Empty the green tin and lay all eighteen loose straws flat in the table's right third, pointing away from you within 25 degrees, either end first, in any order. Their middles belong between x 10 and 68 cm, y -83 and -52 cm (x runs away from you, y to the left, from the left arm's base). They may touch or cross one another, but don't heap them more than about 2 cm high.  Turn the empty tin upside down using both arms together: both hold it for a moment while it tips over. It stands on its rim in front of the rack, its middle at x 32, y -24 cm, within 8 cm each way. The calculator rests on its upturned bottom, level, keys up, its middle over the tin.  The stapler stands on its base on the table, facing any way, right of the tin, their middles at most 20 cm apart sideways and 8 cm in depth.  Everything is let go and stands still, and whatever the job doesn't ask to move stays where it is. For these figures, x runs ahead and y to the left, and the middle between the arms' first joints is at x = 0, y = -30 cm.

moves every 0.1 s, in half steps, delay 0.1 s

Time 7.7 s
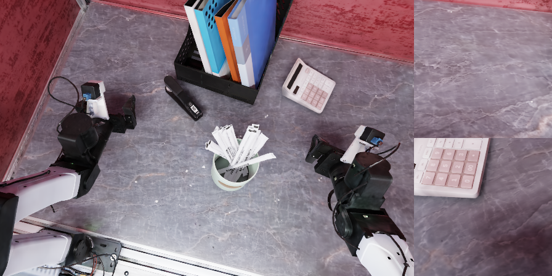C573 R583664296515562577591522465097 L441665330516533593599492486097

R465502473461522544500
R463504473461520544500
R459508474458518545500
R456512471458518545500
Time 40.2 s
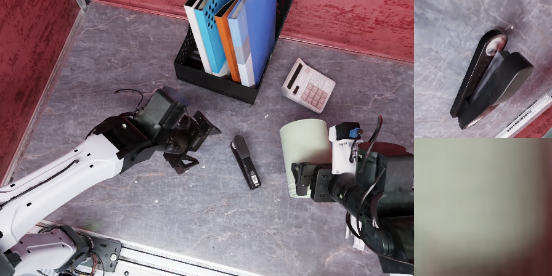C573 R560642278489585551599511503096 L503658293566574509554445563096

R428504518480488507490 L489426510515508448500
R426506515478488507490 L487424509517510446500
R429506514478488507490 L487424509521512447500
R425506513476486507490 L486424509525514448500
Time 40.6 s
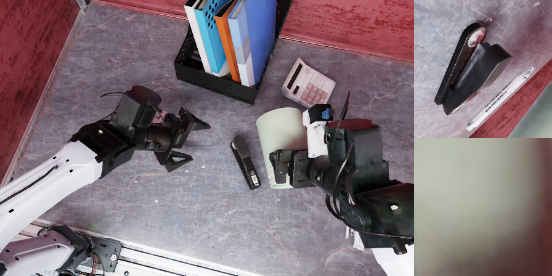C573 R547639284483587547598514510096 L498655295579561511542435563096

R425506511476486507490 L484422508526516451500
R425508511474484506490 L484422506530516452500
R426510509474484504490 L480420506532518452500
R426512507472484504490 L479420503535518455500
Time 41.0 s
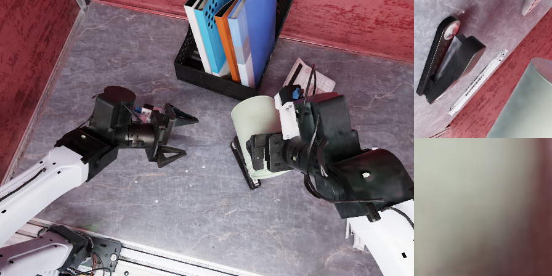C573 R534636290476588541597518518096 L493652297588545512530425559096

R431514504473486502490 L477420503537518457500
R454518495475490502490 L488426497533518465500
R465522490475492500490 L491430494532518471500
R472522487476492498490 L491436494531518474500
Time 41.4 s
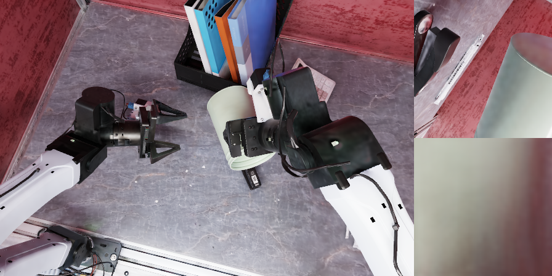C573 R523633294471589535595521525096 L488648299594531513520417552096

R469522493478492499490 L487444495528516476500
R469524491478492499490 L487450495526514479500
R477528486478494497490 L492456492523514483500
R483528486480494497490 L494460492522512485500
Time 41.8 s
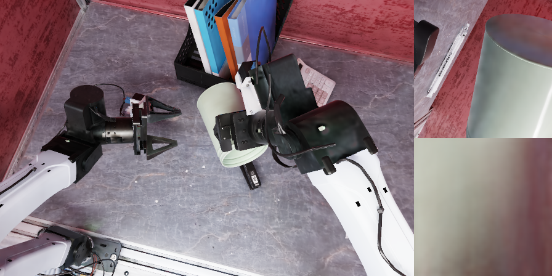C573 R518632296469590531593523528096 L486644300597522511515412545096

R485528484480496497490 L494466492520510486500
R487526487480496497490 L491468494517510488500
R486526488480496497490 L491470496517510488500
R486528488482496498490 L493470496515510489500
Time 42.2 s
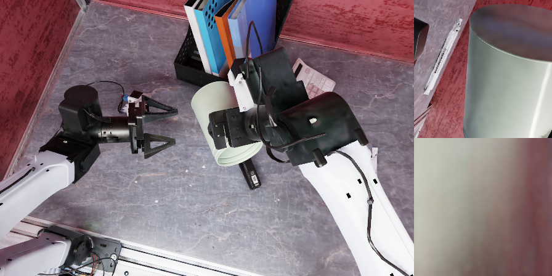C573 R515631297468590529593523529096 L485642300598518510512410541096

R494532484482496498490 L498472493514508491500
R498532481482498498490 L500474492512508493500
R500530482482498498490 L500476492512508493500
R500530484484498496490 L500476492512506493500
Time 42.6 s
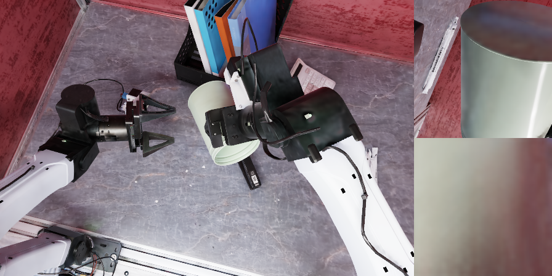C573 R514631297468591528593524530096 L484642300598516510511409539096

R499530485484498496490 L500478492510506494500
R501530486484498496490 L499480494507504496500
R501528488486498497490 L499484496505504497500
R500518490490498498490 L499486498
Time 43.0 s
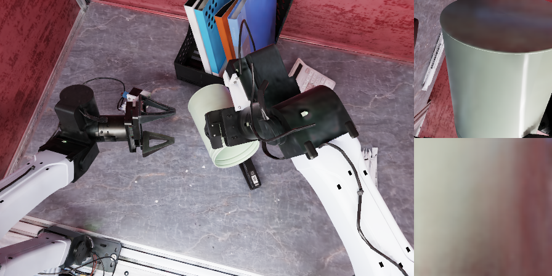C573 R514633296469592524593524529096 L484641299599514508510407536096

R501506494 L500488500
L500490500
L500492502
L501494502
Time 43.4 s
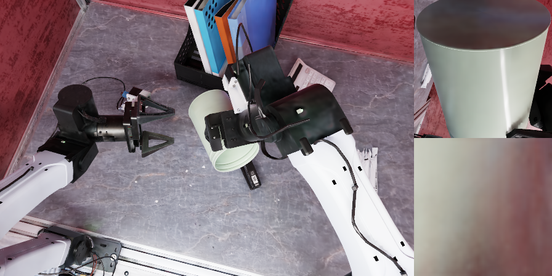C573 R514635295469593521593524528096 L484639299599513507510407535096

L501496504
L501498504
L501498504
hold
hold
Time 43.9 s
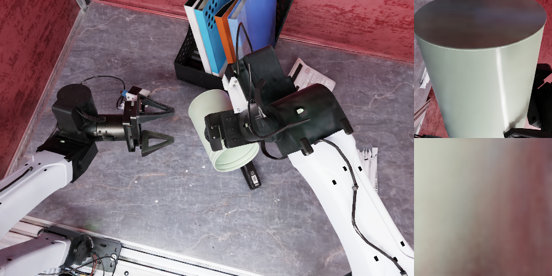C573 R514635295469593521593524528096 L484639299599513507510407535096

hold
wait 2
L529508501498498500500
L557512501496496499500
L575516504494496499500
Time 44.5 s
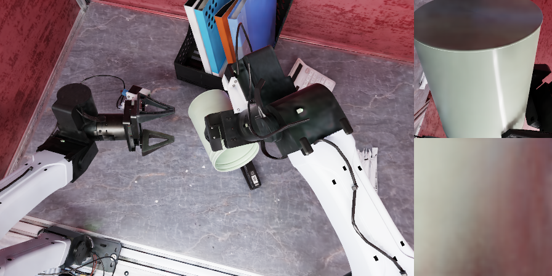C573 R514635295469593521593524529096 L486639299599513507509407534096

L562514507494494499500
L549510520496490499500
L541504524499490498500
L542502522500492498500
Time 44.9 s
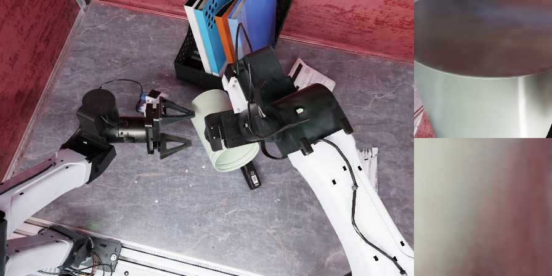C573 R514635295469593521593524529096 L495641298599513505510408537096

L537504519500492498500
L529504517500494498500
L520502513500494498500
L518504512
